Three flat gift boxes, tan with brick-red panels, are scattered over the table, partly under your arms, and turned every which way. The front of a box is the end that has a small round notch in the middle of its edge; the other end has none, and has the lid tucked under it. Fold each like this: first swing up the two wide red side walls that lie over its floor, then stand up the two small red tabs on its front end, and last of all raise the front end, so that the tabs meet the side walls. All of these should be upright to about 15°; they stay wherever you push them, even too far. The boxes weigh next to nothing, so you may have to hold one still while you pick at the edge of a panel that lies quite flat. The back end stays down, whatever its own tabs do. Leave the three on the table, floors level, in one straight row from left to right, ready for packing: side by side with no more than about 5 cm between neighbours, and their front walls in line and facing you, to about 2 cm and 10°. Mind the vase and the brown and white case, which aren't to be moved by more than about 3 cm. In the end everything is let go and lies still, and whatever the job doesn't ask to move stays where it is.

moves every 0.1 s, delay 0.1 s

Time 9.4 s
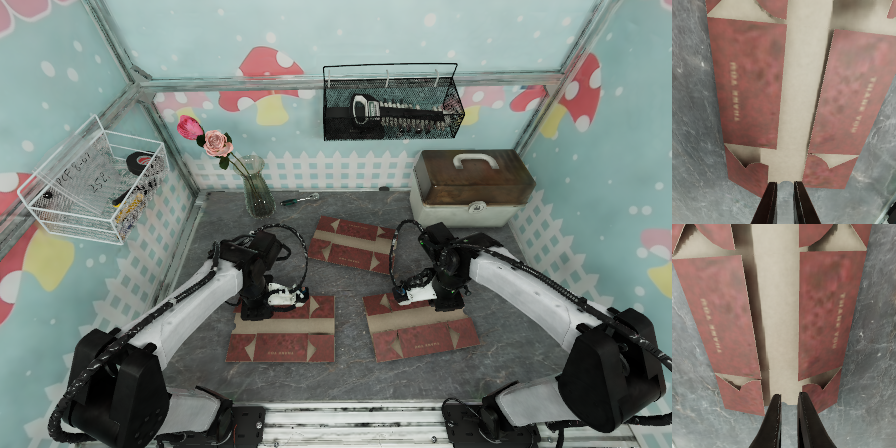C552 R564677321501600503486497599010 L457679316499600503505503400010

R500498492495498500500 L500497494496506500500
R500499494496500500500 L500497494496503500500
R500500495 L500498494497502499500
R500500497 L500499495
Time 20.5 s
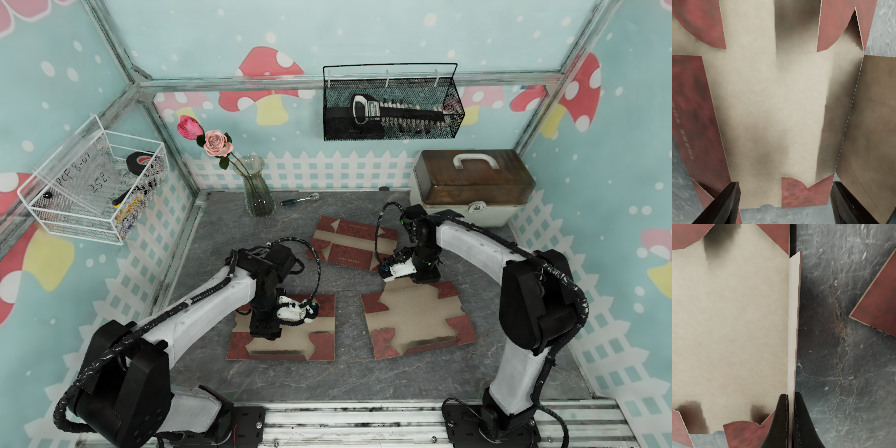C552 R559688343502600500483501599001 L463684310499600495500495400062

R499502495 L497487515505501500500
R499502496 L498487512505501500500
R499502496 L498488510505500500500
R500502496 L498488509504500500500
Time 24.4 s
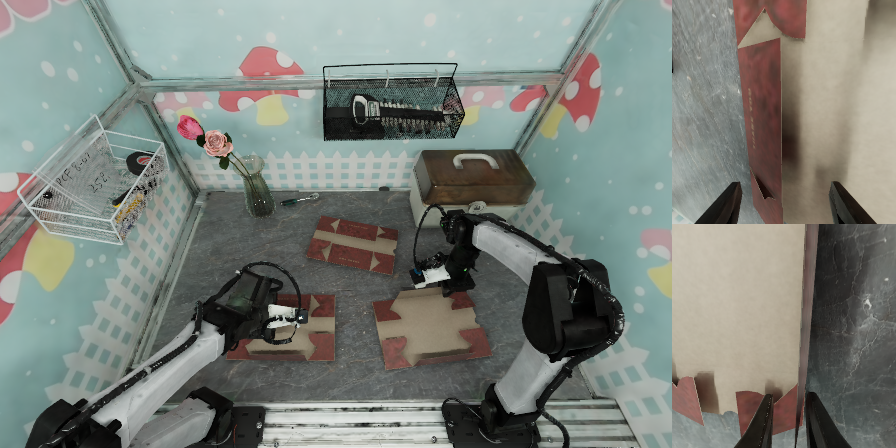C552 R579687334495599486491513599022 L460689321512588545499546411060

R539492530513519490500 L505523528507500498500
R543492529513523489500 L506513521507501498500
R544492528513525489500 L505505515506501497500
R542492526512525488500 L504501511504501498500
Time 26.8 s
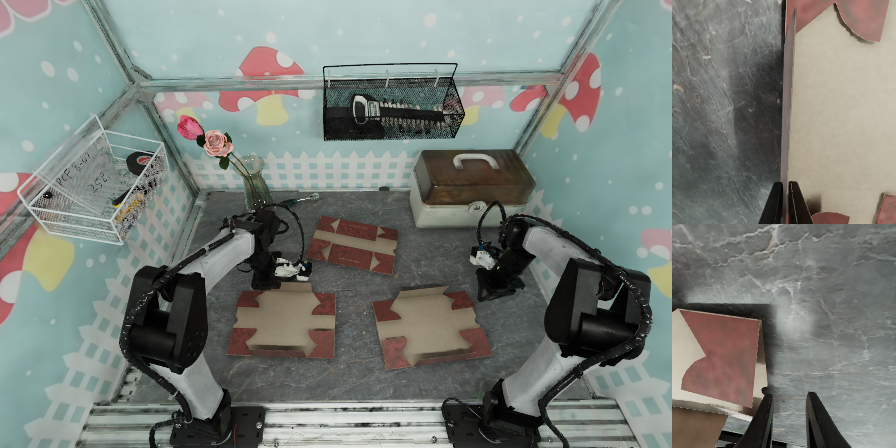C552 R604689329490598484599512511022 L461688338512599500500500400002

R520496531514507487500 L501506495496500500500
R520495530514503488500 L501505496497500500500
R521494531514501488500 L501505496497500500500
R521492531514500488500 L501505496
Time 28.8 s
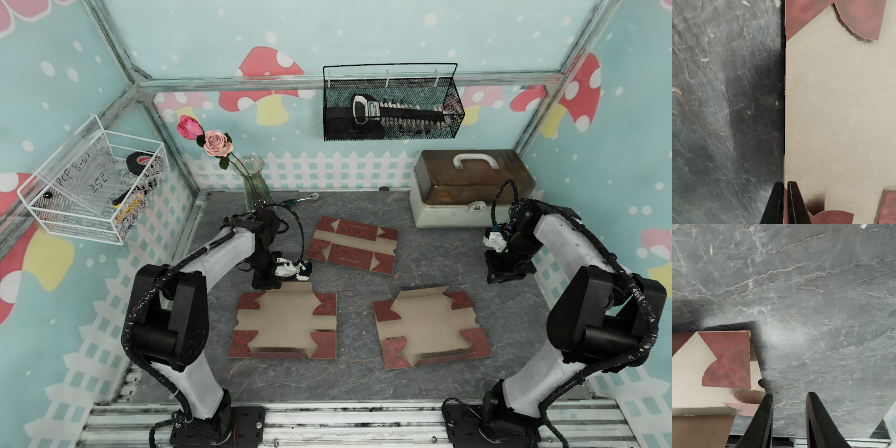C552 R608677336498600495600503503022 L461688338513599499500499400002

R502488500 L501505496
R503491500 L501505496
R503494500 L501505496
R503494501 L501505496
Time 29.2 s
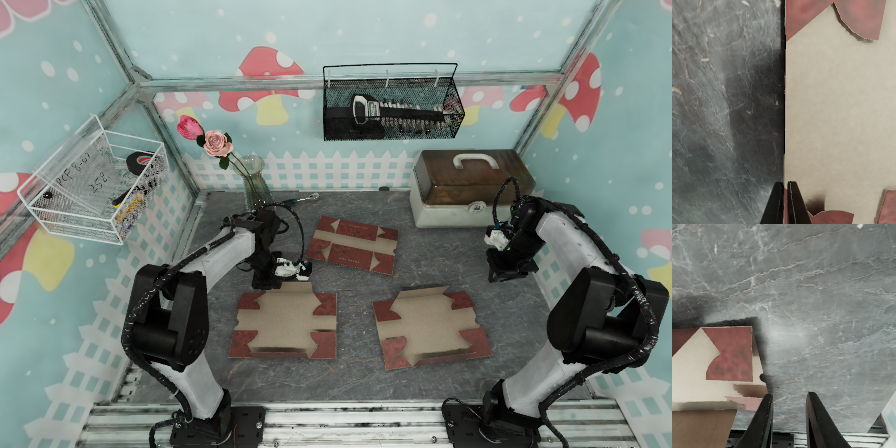C552 R608675336497600494600503503022 L461688338513599499500499400002

R503495502 L501505496
R503495502 L501505496
R503495502 L500505496
R502496501 L500505496
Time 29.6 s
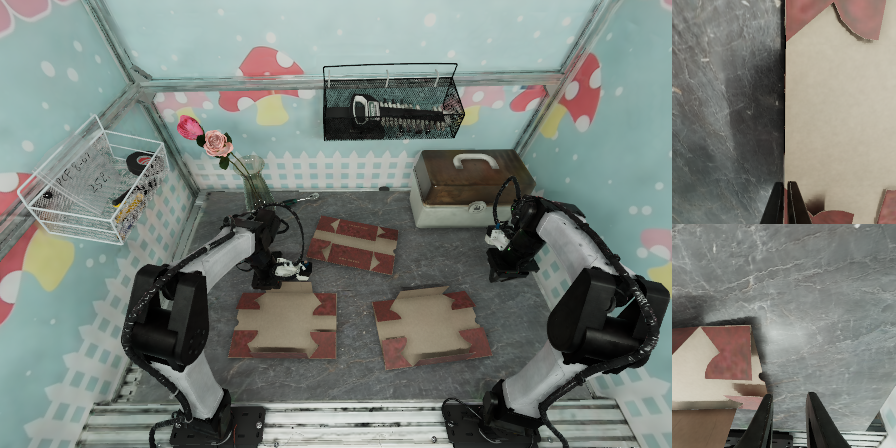C552 R609674336498600495600502503022 L461688338513599499500499400002

R501498501 L501505496
L501505496
L501505496
L501505496
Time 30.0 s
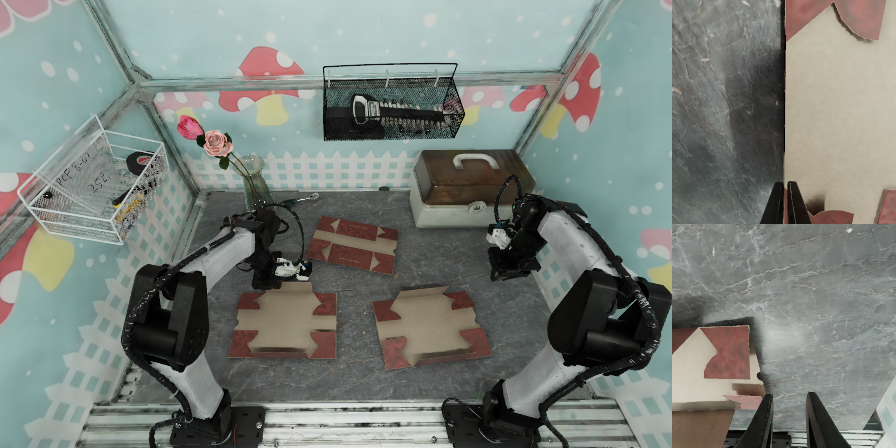C552 R609673336500600496600501503022 L461688338513599499500499400002

L501505496
L501505496
R485502499500494501500 L500505496
R470503498500489501500 L500505496
R458504497501485501500 L500505496
R453506495501483501500 L501505496
R455507496501483501500 L501505496
R457507497501484501500 L501505496
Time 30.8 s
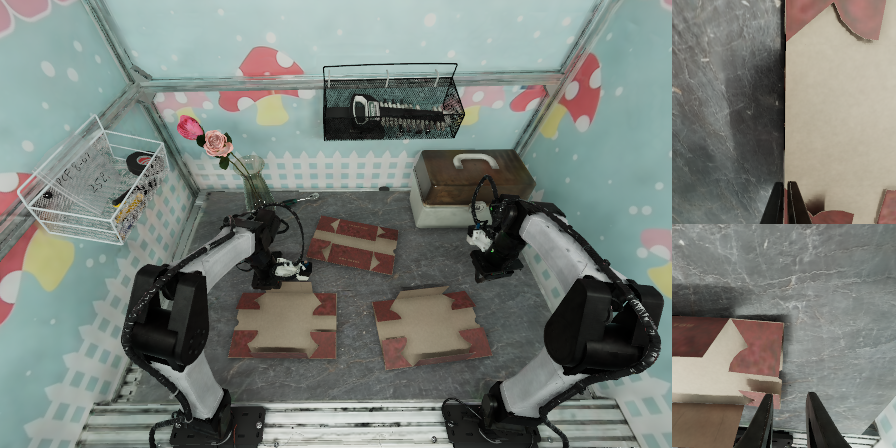C552 R597673335501600496598500519022 L461688338513599499500499400002

R457508498501484501506 L501505496
R456508497501484501506 L501505496
R459507497501484501500 L501505496
R471506498501489501500 L501505496
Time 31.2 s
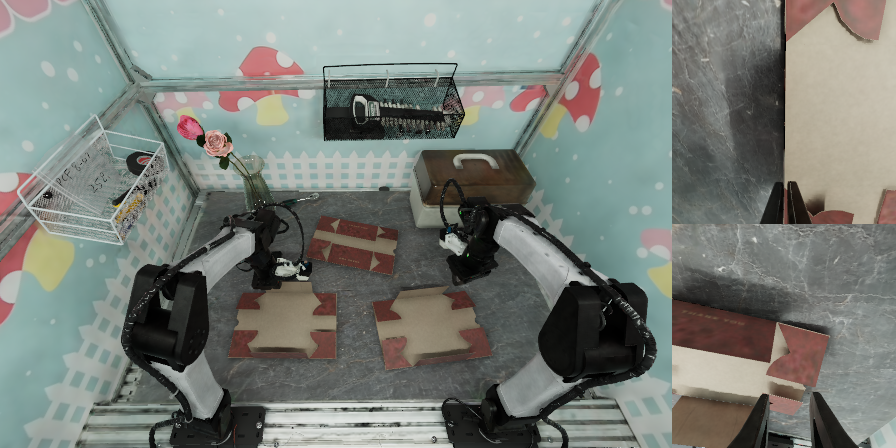C552 R581674334501600497592500539027 L461688338513599499500499400002

R477506498501491501500 L501505496
R479506498501492501500 L500505496
R479507498501492501500 L500505496
R480507498500493501500 L501505496
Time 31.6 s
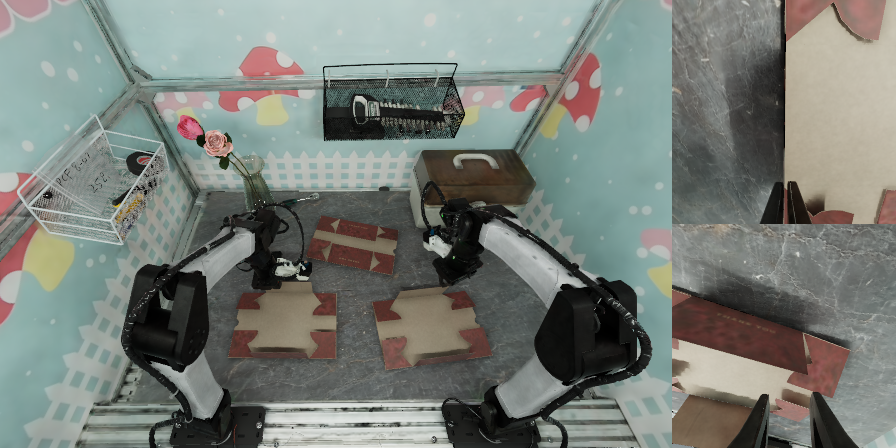C552 R574674334501600498589500546027 L461688338513599499500499400002

R484507498500494501500 L501505496
R487507499500495501500 L501505496
R488507499499496501500 L500505496
R489507499499496501500 L501505496
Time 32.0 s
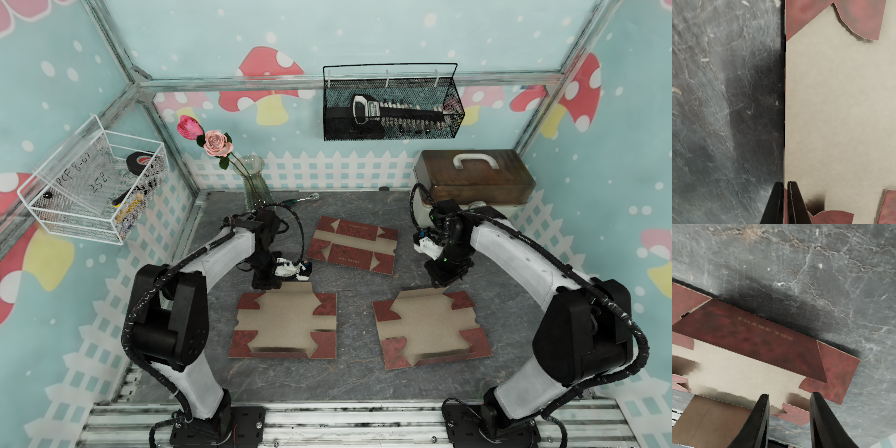C552 R570674334501600499586500551027 L461688338513599499500499400002

R488507500499496500500 L501505496
R488508500499496500500 L501505496
R491508501499476500500 L500505496
R495507502499456500500 L500505496
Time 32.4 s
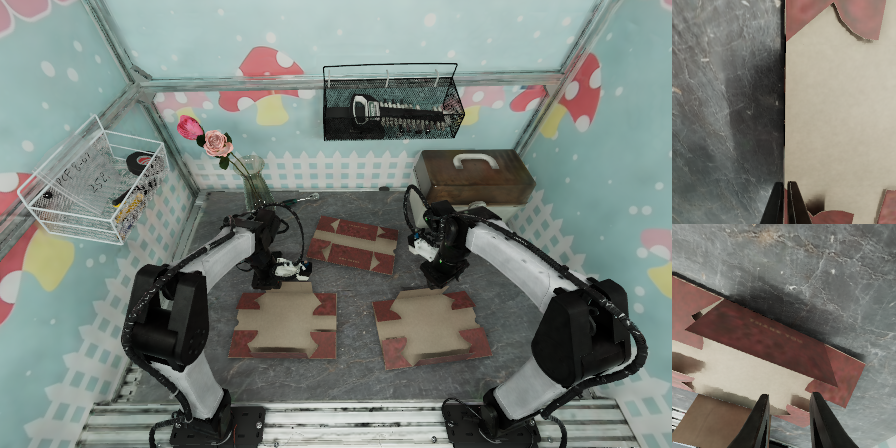C552 R567674333501600499582500557027 L461688338513599499500499400002

R497508502499440500500 L501505496
R497508502499431500500 L501505496
R497508502499426500500 L501505496
R497508502499424500500 L501505496
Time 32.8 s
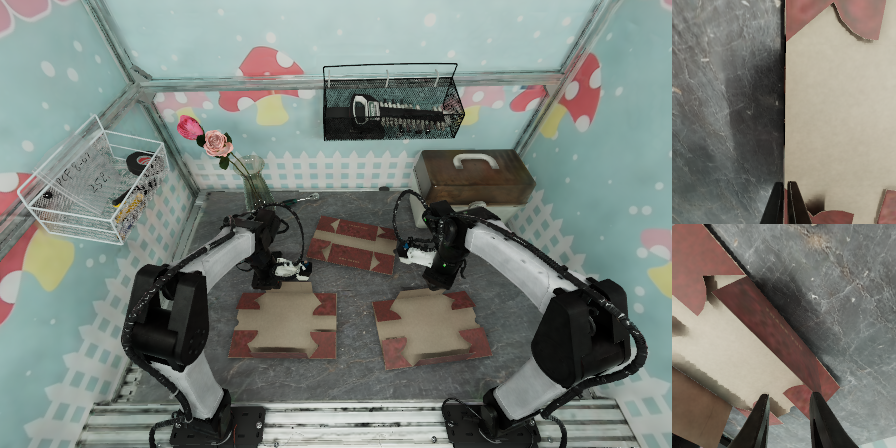C552 R567674333501600499545500589027 L461688338513599499500499400002

R497507502499444500500 L501505496
R497507501499464500500 L501505496
R497507501498480500500 L500505496
R497508501498489500500 L500505496
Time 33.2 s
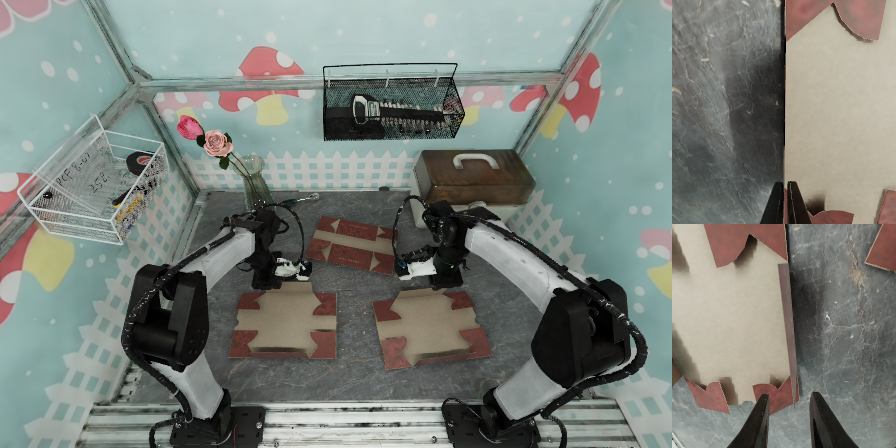C552 R567674333501600500497500600027 L461688338513599499500499400002

R497508501498493500500 L501505496
R497507501498496500500 L501505496
R497507501498497500500 L501505496
R497505501 L500505496
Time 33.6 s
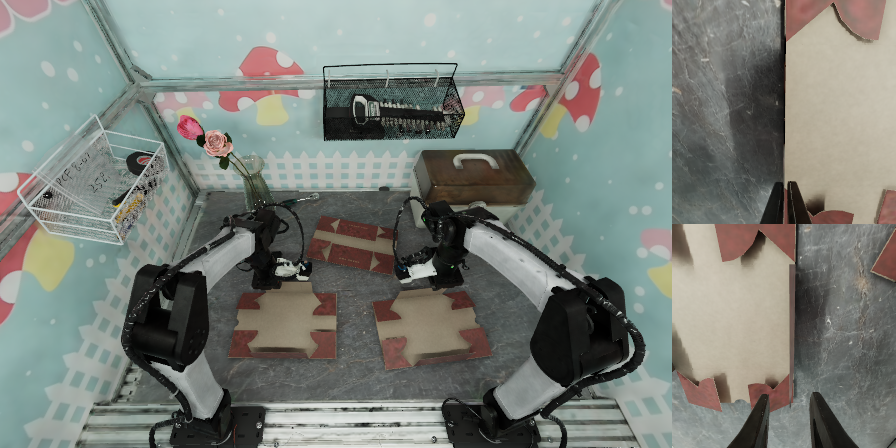C552 R566675333501600499489501599027 L461688338513599499500499400002

R498503500 L501505496
R499500500 L501505496
L501505496
L500505496
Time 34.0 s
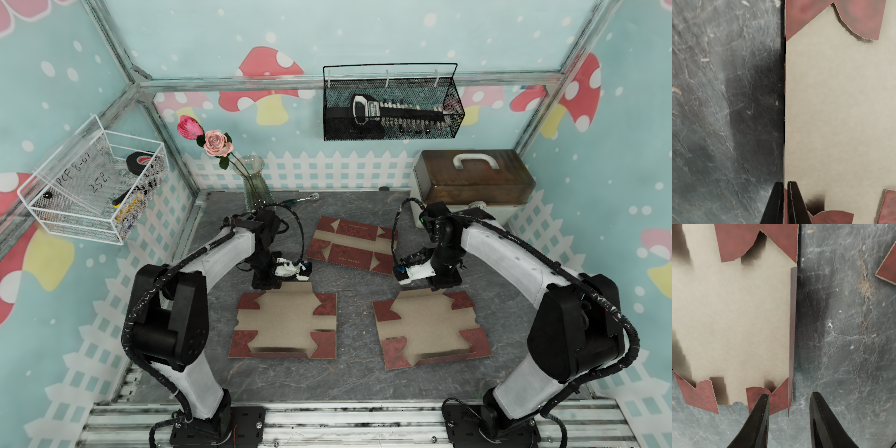C552 R566676334502600498488502599027 L461688338513599499500499400002

L500505496
R499509501 L501505496
R499517503499500500500 L501505496
R499523503 L501505496
R500523500497499500500 L501505496
R501521498 L501505496
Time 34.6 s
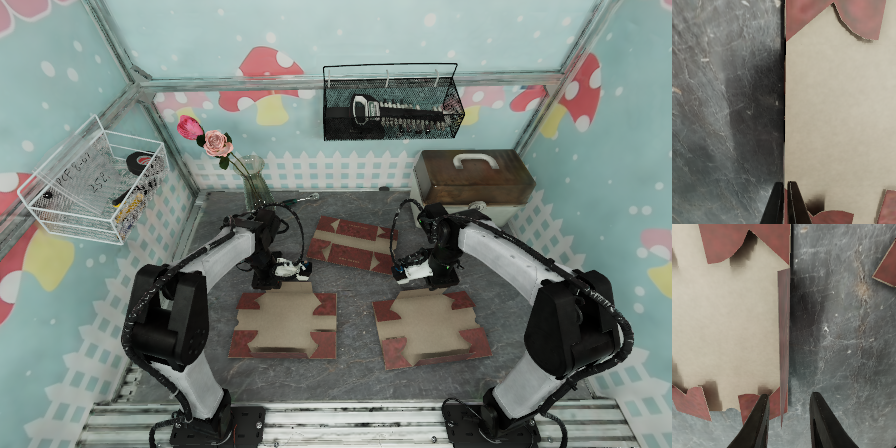C552 R566680335502600498488502599027 L461688338513599499500499400002

R500517499 L500505496
R501516498 L500505496
R501516498 L501505496
R501515497 L501505496
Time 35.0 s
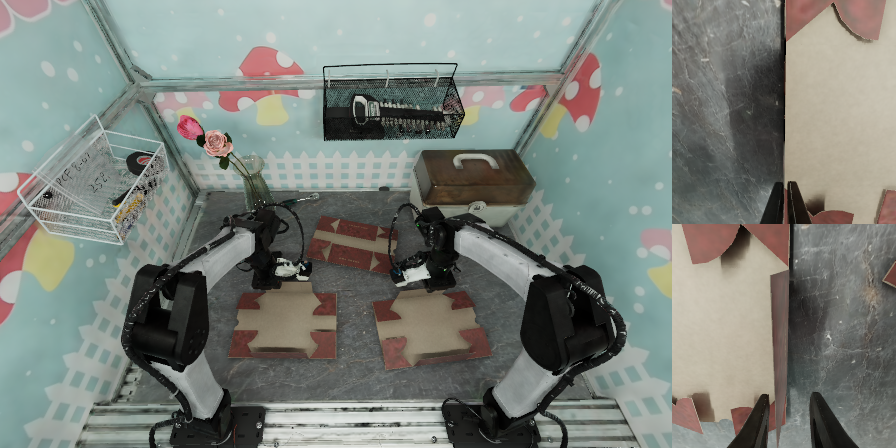C552 R565683336502600499487502599027 L461688338513599499500499400002

R502513496 L501505496
R502512496 L501505496
R502512496 L501505496
R502511496 L500505496
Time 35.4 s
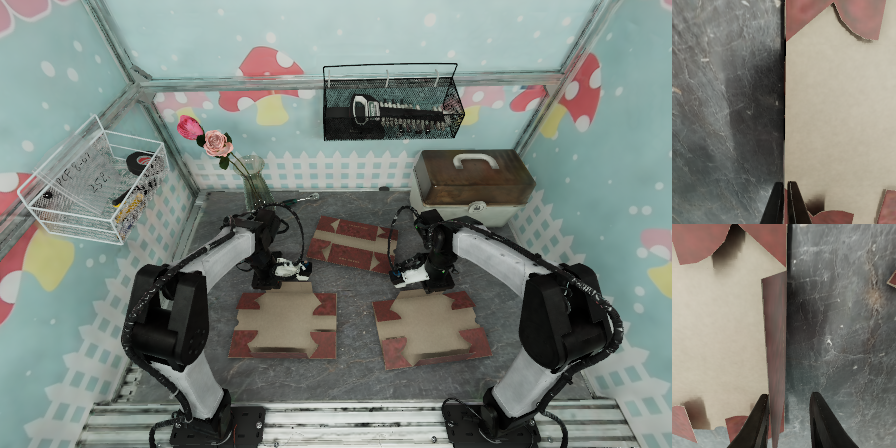C552 R565686336501600499487501599027 L461688338513599499500499400002

R502510495 L500505496
R502508495498501500488 L500505496
R502507494497501500488 L501505496
R502506494497501500493 L501505496
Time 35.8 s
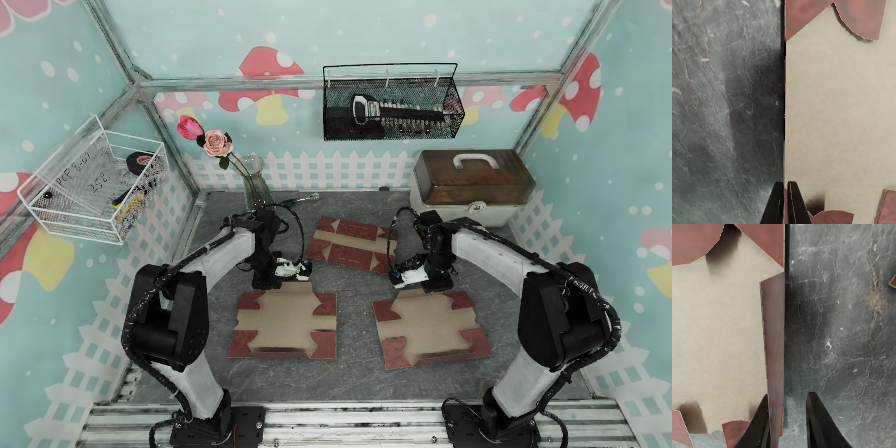C552 R565687337501600499487501599016 L461688338513599499500499400002

R502506494 L501505496
R502505495 L501505496
R502504496 L501505496
R501502498499500500484 L501505496
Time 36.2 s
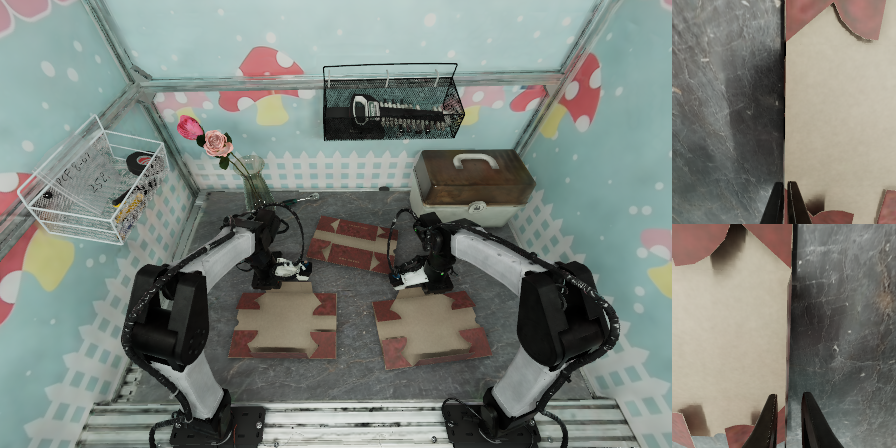C552 R565688335501600497487503599016 L461688338513599499500499400002

R500500499500500500484 L500505496
L500505496
L500505496
L501505496
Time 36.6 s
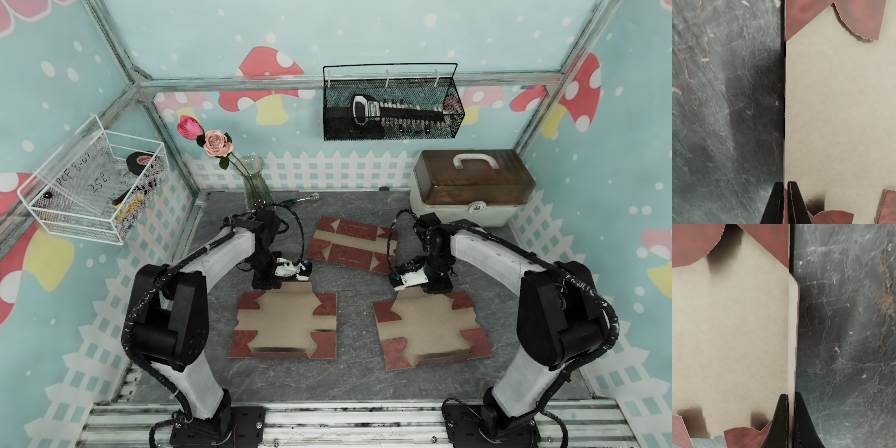C552 R565688335501600497487503599001 L461688338513599499500499400002

L501505496
L501505496
L501505496
L501505496
L500505496
L500505496
L501505496
L501505496
L501505496
L500505496
L501505496
L501505496
L501505496
L500505496
L500505496
L501505496
L501505496
L501505496
R503495500500501500500 L501499498
R505490501500502500500 L502494501
R519490505500509500500 L499494502498494500498
R532490511502515500499 L495495503499488499498
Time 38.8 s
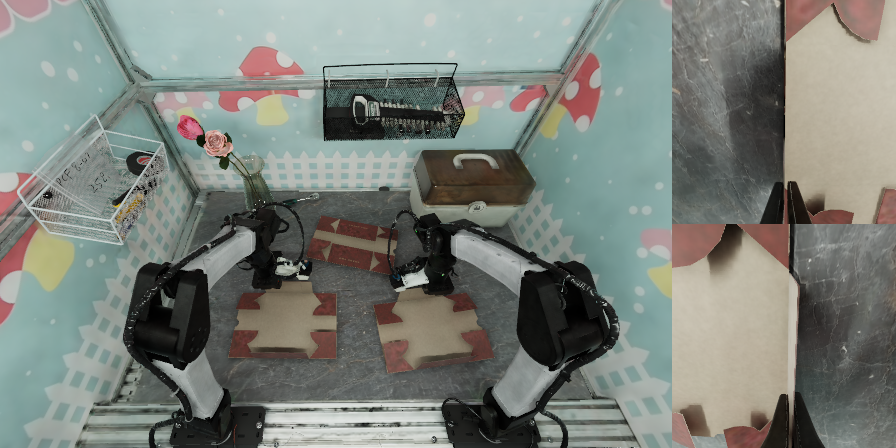C552 R567688333502600494489507599001 L461688338513599496500496400002

R531490515504515501500 L494495503501487500498
R533491517505516501500 L489495501501482500498
R534491518505518500500 L485495498501478501498
R527491516505515500500 L485495497502481501498
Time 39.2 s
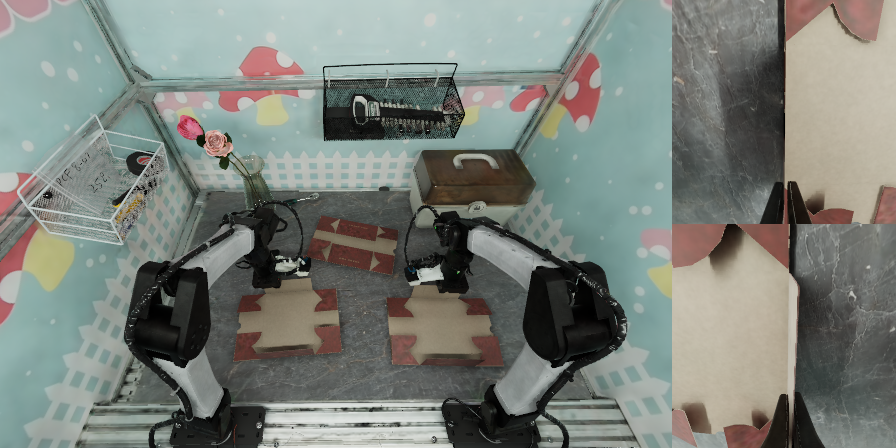C552 R577688335501600492504508600001 L460688338515599497511495401002

R531491517505517500500 L482496493501478502498
R534492517505519500500 L480496491501476503498
R526493516505515500500 L482496492501480503498
R529495516505517499500 L481497490501478504498
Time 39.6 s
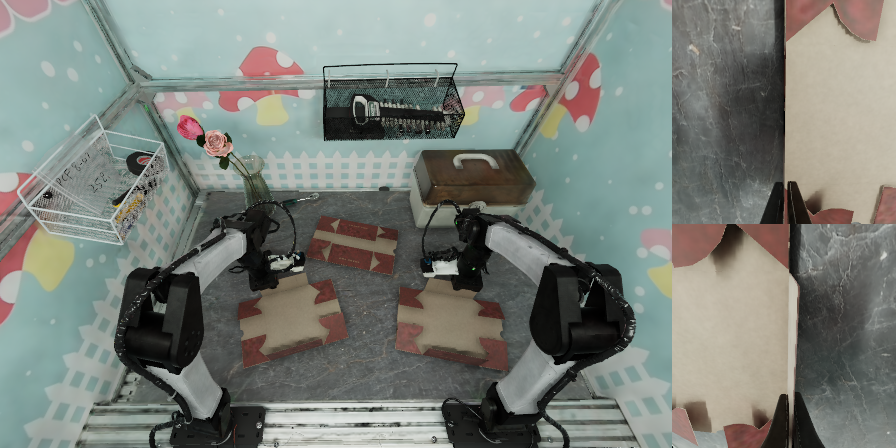C552 R590687337500600493525507597001 L457687337517598501532495405002

R530496515504519499500 L480497489501476504499
R534496515504522499500 L478497486500472505498
R538497515503525499500 L477497484500471505498
R534500513503525499500 L478497483500470505498
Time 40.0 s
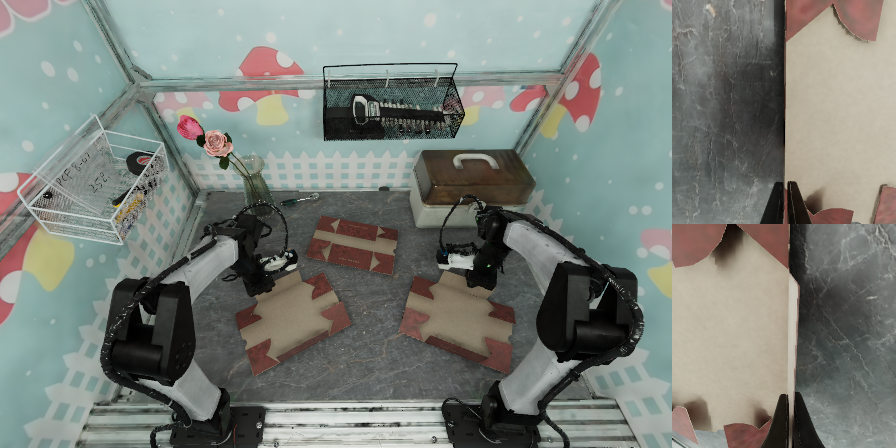C552 R599685338499600495544505590001 L454687334517598504552494415002

R530501512502525499499 L479497482500469505498
R527501511502526499500 L480497482500469505498
R525500511503527499500 L482497483501469505498
R521500510503527499499 L484496483501469505498
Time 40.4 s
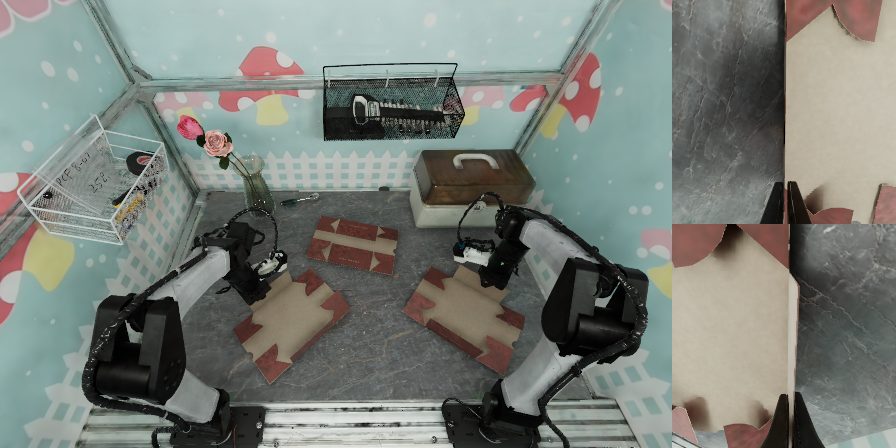C552 R607686338499600494562505578001 L451688329515599506571493430002

R518500509503527499500 L485496483501469505498
R514500509503527499499 L486496483502469505498
R511500509503528499499 L487496483502468505498
R508500509503528499500 L489496483502468505498
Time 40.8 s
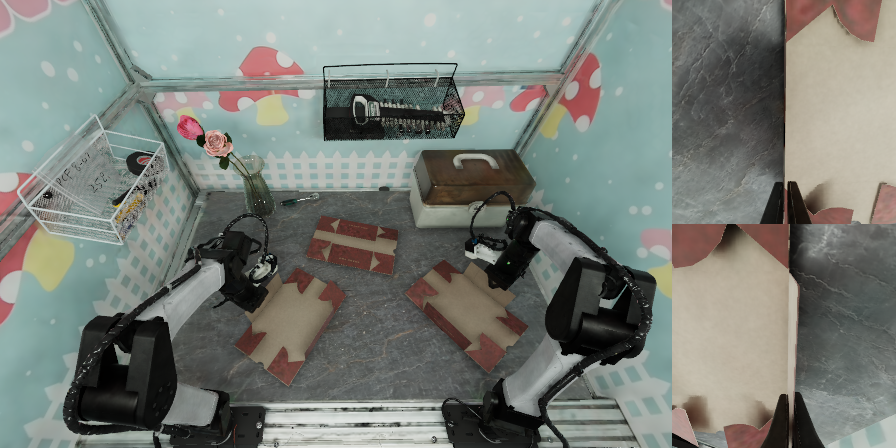C552 R612686337498600494582505557001 L449688323513599508589493455002

R505500508503528499500 L491496484502468505498
R502500507503529499500 L492496484502468506498
R499500505503529499500 L492496484502468507498
R496500504503529499500 L491497486502471507498
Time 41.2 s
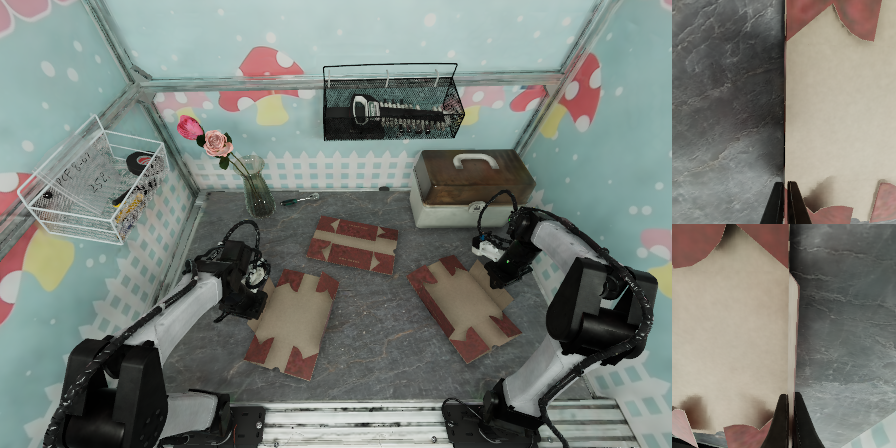C552 R612686337498600494593504537001 L450688318512599510597491477002

R493499504504529499500 L490499488503475507499
R494497507506526498500 L488500492503482507499
R494498508506522497500 L487502495503487508499
R497500511506515497500 L487504497502492507499
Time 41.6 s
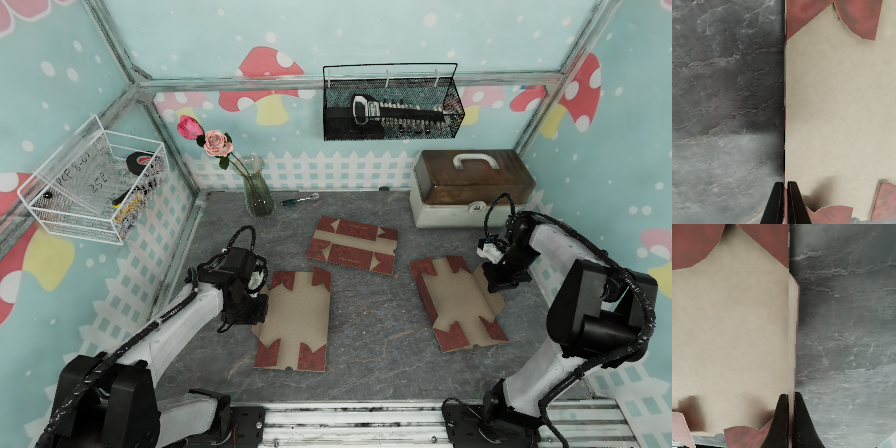C552 R610687334496600493599505512001 L451688315509599512600491497002

R500502512506510498500 L488505498502495507499
R503503513506506498500 L488506498502496507499
R504505513506503497500 L489507498502497507499
R504505513506502497500 L488507498502496507499
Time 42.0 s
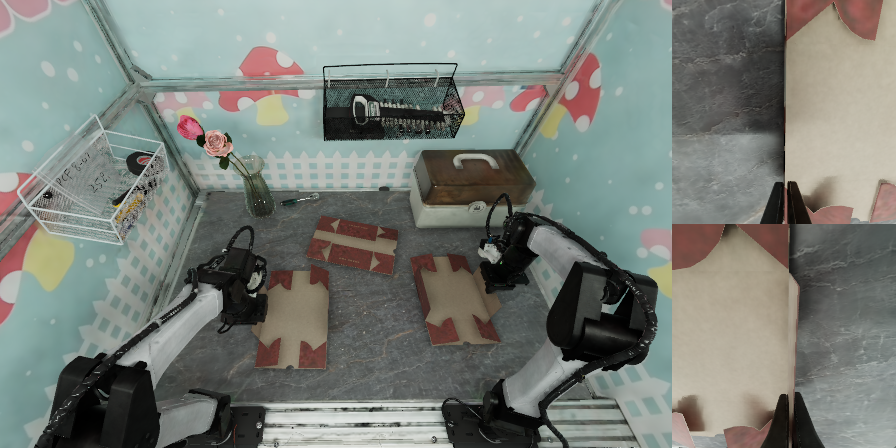C552 R608687334496600493600505503001 L451688315508599512600492499002

R505504513506502497500 L488506498502497507499
R505504513505502497520 L488507498502497507498
R505504513505502497520 L488507498502497507498
R505504513505501497514 L489507498502497507498
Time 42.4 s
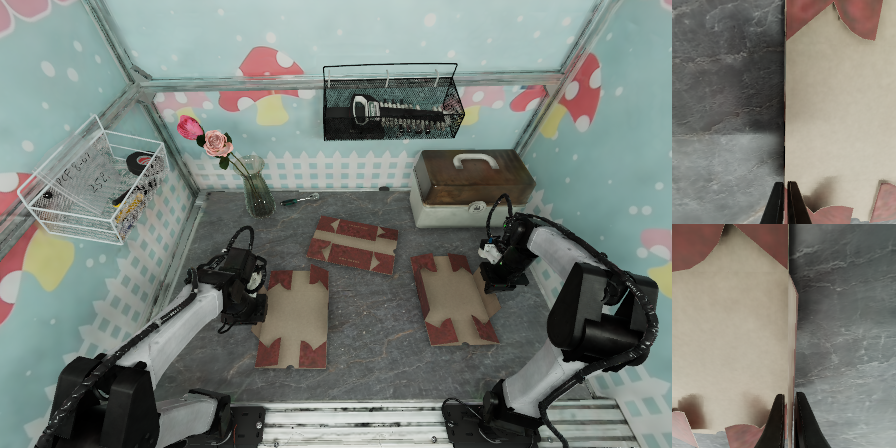C552 R608687334496600495600504502013 L451688315508599512600492500002

R504502511504501498500 L489507498502497507498
R503502507 L489507498502497507498
R501502504 L489507498502497507498
R501489501 L489507498502497507498
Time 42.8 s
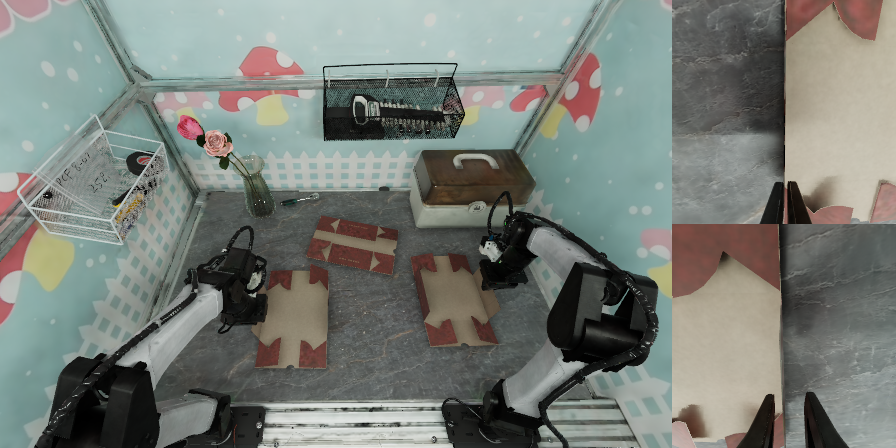C552 R609688337497600499600503501020 L451688315508599512600492500002

R500479500 L489507498502497507498
R500471500 L489507498502498507498
R500470499 L489507498502498507498
R499477496 L489507498502498507498
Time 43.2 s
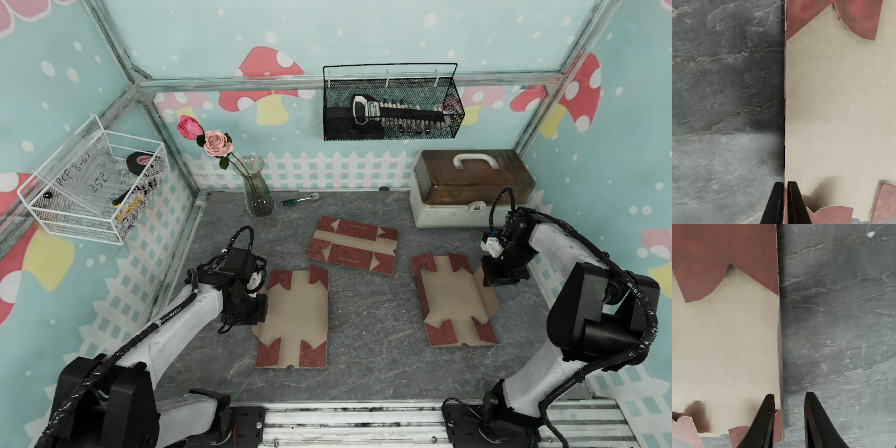C552 R609684339497600500600503501020 L451688315508599512600492500002

R498479494 L489507498502498507498
R498478494 L489507498502498507498
R499477496 L489507498502498507498
R499477497 L489507498502498507498
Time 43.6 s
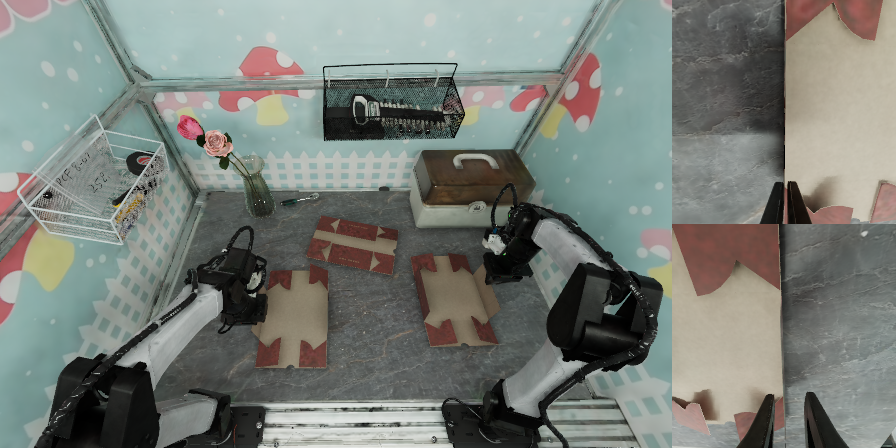C552 R609681338497600498600503501020 L451688315508599512600492501002

R499477497 L489506498502498507498
R499477497 L489506498502498507498
R499476497 L489507498502498507498
R499479497 L489507498502498507498
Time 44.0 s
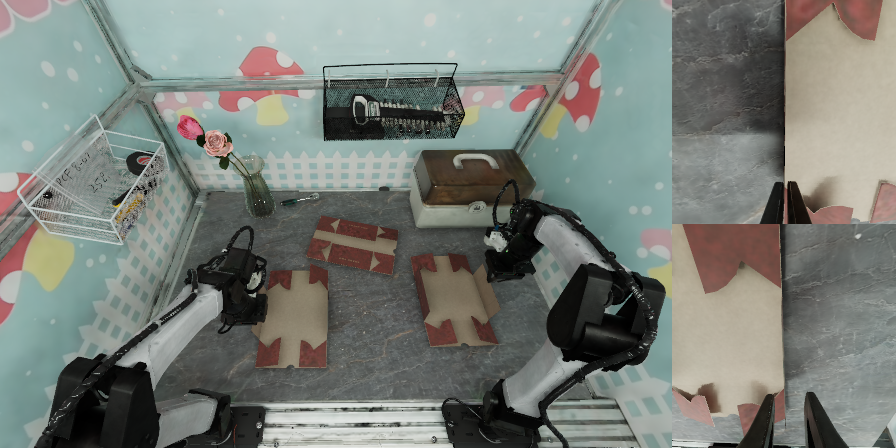C552 R609678338497600497600503501020 L451688315508599512600492501002

R499482496 L489506498502498507498
R499484497 L489507498502498507498
R499485497 L489507498502498507498
R500485498 L489507498502498507498
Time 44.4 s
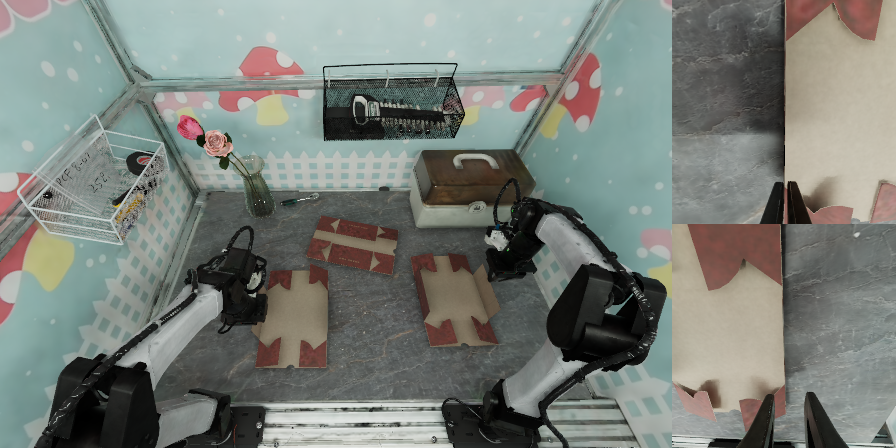C552 R609677338496600496600504501020 L451688315508599512600492501002

R500485498 L489507498502498507498
R500486499 L489507498502498507498
R500491499 L489507498502498507498
R500497499 L489507498502498507498
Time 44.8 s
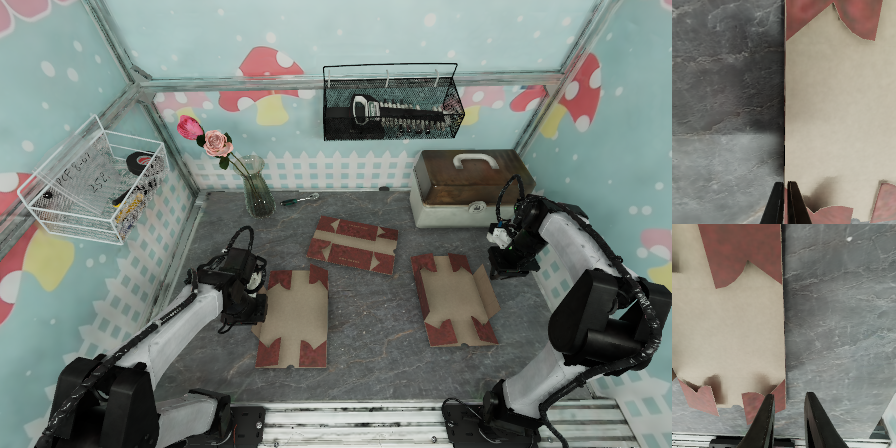C552 R609673338497600499600503501020 L451688315508599512600492501002

R500502499 L489507498502498507498
R500502500 L489507498502498507498
R500502500 L489506498502498507498
R500502500 L489507498502498507498
R500502500 L489506498502498507498
R500502500 L489507498502498507498
R500502500 L489507498501498507498
R500502500 L489507498502498507498
R500502500 L489507498502498507498
R486502495 L489507498502498507498
R472502490 L489507498502498507498
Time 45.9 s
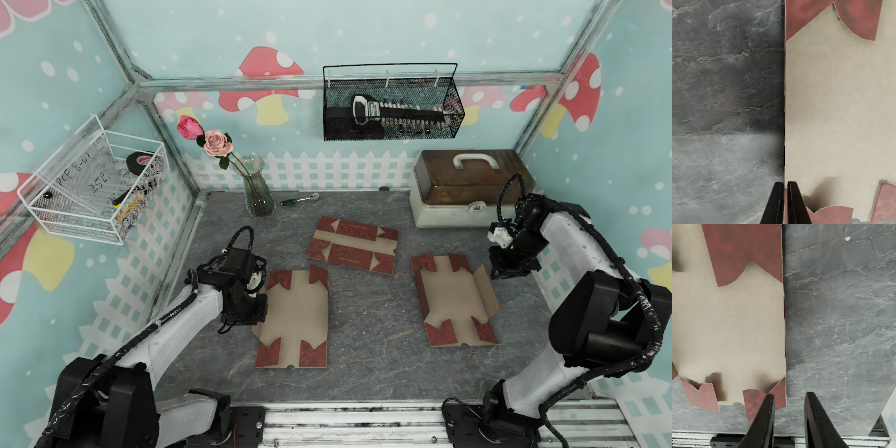C552 R609673337497600499600503501020 L451688315508599512600492501002

R462501486 L489507498502498507498
R459497486 L489507498501498507498
R461496487503503500500 L489507498502498507498
R462498487502504501500 L489506498502498507498
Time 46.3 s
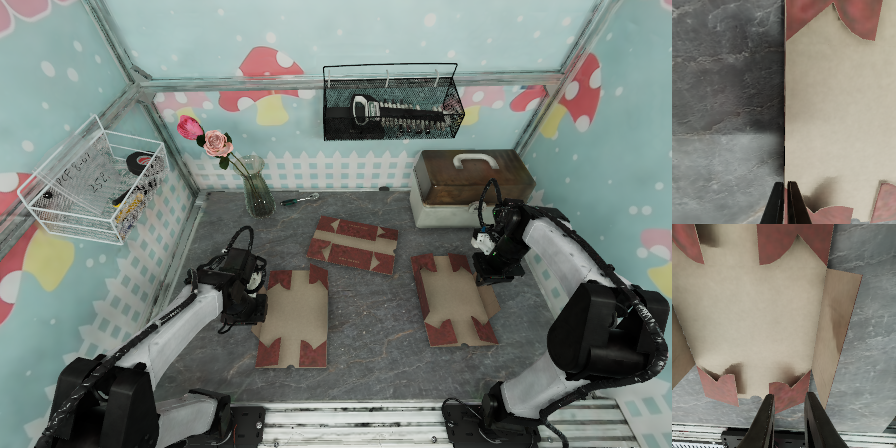C552 R597673333498600497600502506020 L451688315508599512600492501002

R462500487502505501500 L489507498501498507498
R461500487502506501500 L489507498501498507498
R461500487502506501500 L489506498502498507498
R460499487502506501505 L489506498502498507498
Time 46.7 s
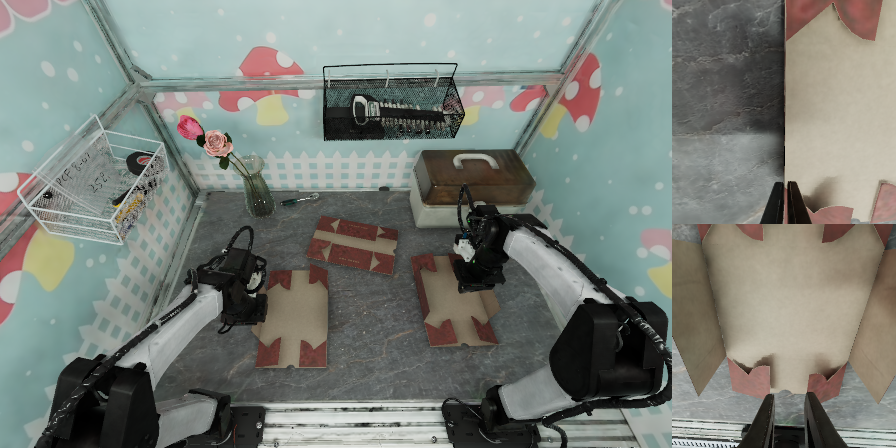C552 R582673327498600497600502507020 L451688315508599512600492501002

R460499487502506502505 L489507498501498507498
R461499487501506502500 L489507498501498507498
R461499487501506502507 L489506498502498507498
R460500487501506502507 L489506498502498507498
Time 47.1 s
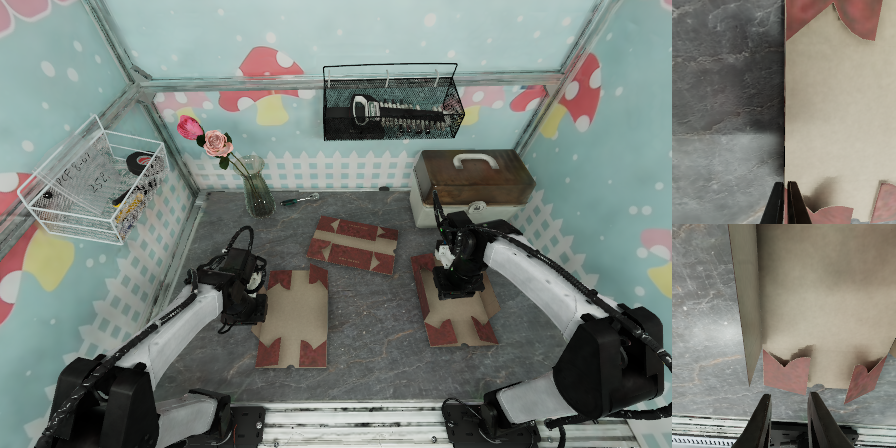C552 R570673323498600498600502507026 L451688315508599512600492501002

R460500486501506502500 L489507498501498507498
R460500486501507502508 L489507498501498507498
R460500486501507502508 L489507498501498507498
R460500487501507502500 L489506498502498507498
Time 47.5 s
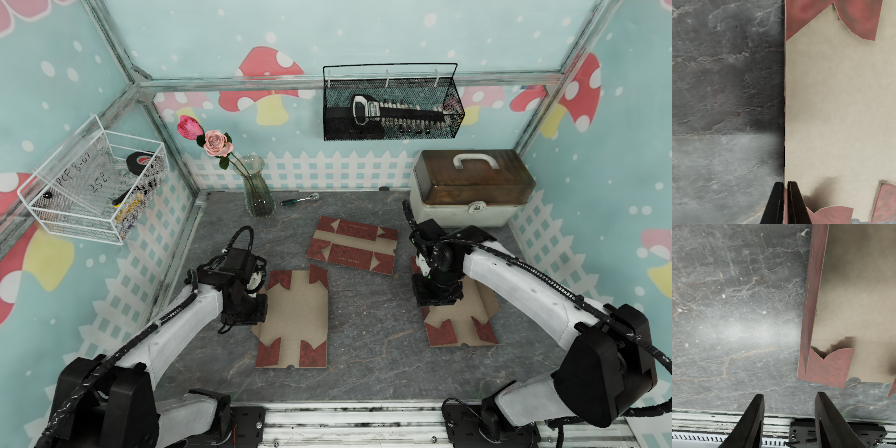C552 R557673318498600498600502507036 L451688315508599512600492501002

R459500488501506503507 L489507498501498507498
R457500490501506503507 L489507498501498507498
R457500492501506503500 L489507498501498506498
R455502492500506502508 L489506498502498507498
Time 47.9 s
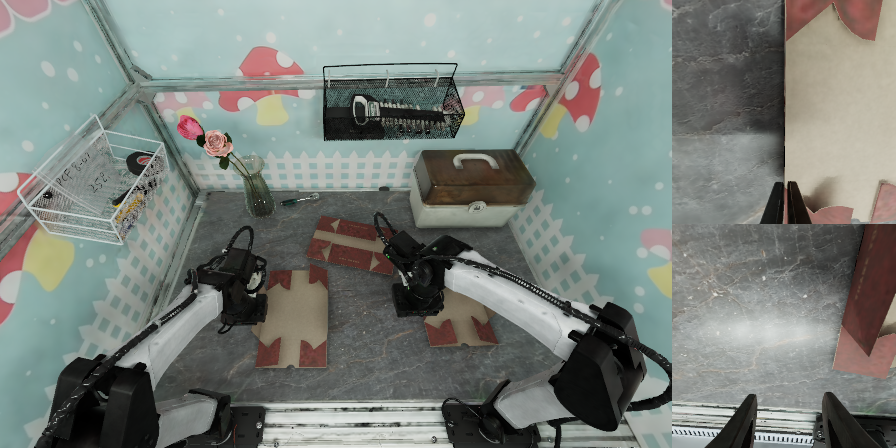C552 R545673312498600499600502507045 L451688315508599512600492501002

R455503491500506502508 L489507498501498507498
R455504491500506502500 L489507498501498507498
R456506490500506503507 L489507498501498507498
R455507490500506503507 L489506498502498507498
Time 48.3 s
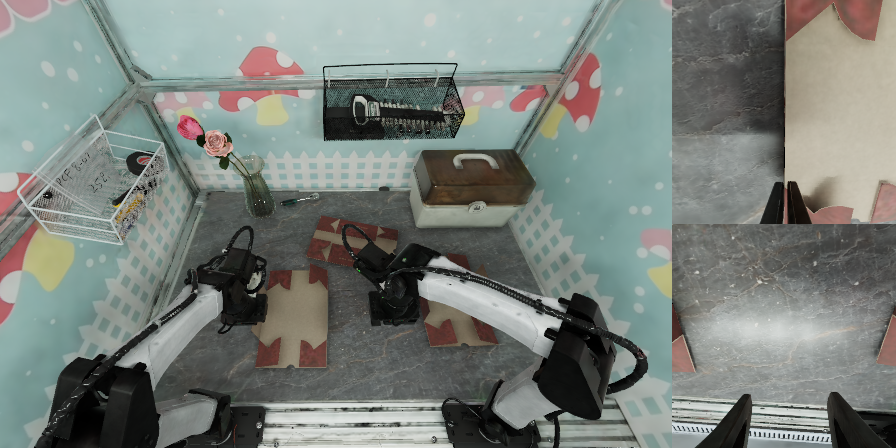C552 R530674307497600498600503506055 L451688315508599512600492501002

R455508490500506503500 L489506498502498506498
R454510490500505502508 L489507498501498506498
R454511490500505502508 L489507498501498507498
R455512490500505502500 L490507498501499507498
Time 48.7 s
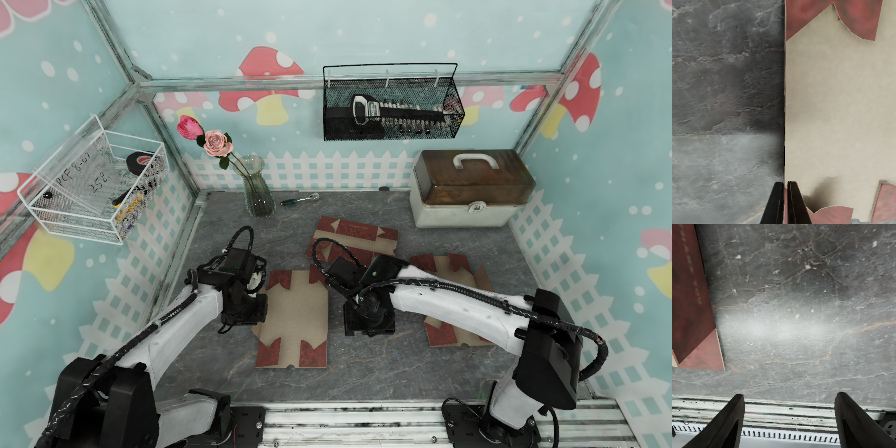C552 R516677302497600498600503505066 L451688315508599513600492501002

R455513490500505502507 L490506498501499507498
R455514489500505502507 L489506498501498506498
R457514490500505502500 L489507498501498507498
R469511493500504502500 L489507498501498507498
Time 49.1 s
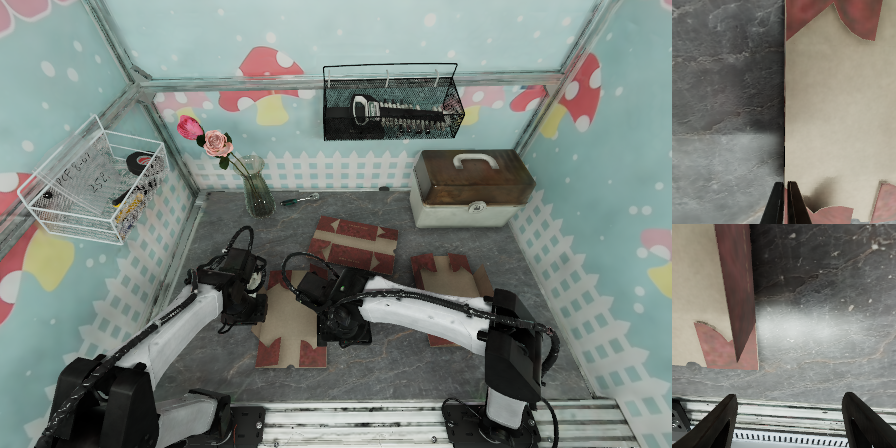C552 R504680298496600499600504504072 L451688315508599513600492501002

R474510495500504502508 L490506498501499506498
R477509496500504502508 L489506498501498507498
R476509496500503501500 L489507498501498507498
R478510496 L489506498501499507498
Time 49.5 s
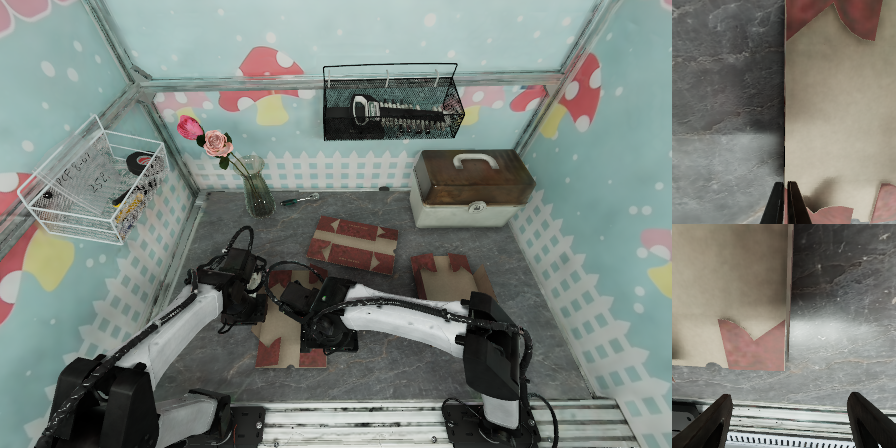C552 R497682296495600499600505503080 L451688315508599513600492501002

R482509497 L489506498502498506498
R486508498 L489507498501498506498
R488507498 L489506498501499507498
R489507498 L490506498501499507498
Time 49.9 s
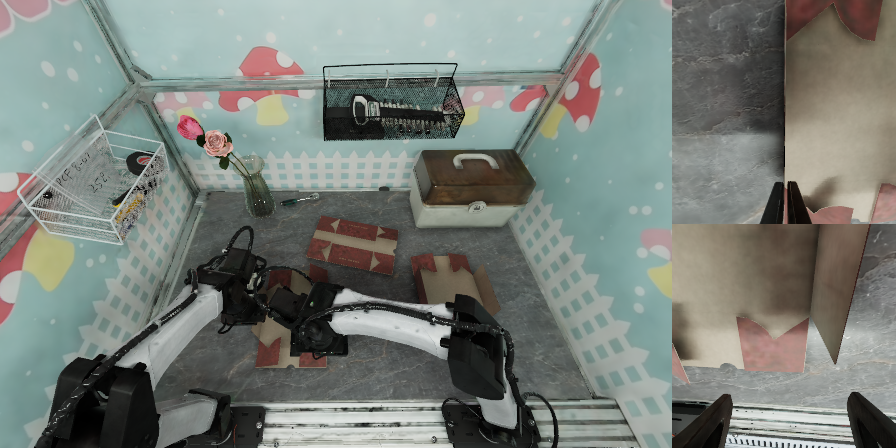C552 R492684295494600499600506502080 L451688315508599513600492501002

R489508497 L490507498501499507498
R489508497 L489506498501498507498
R492508498 L489506498501498507498
R495506499 L489506498501498506498
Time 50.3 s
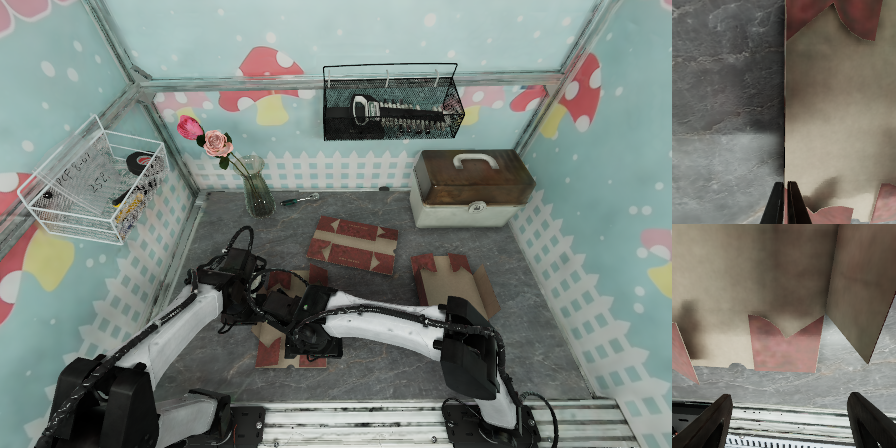C552 R489685294494600499600506502080 L451688315508599513600492501002

R498506500 L489507498501498506498
R498505501 L489506498502498506498
R498505501 L490506498501499507498
R498505501 L490507498501499507498
